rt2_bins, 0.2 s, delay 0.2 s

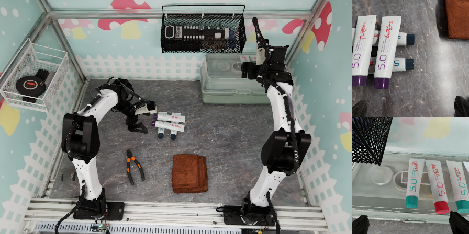R 548 -330 315, 85 7 -53, 10 -99 2, 94. L 366 138 124, -6 -60 -80, -100 0 8, 93. Camera -167 -17 970, 56 2 -83, 3 -100 0

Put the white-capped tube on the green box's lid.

1 128 128 128 128 128 128 1 128 128 128 128 128 128 0
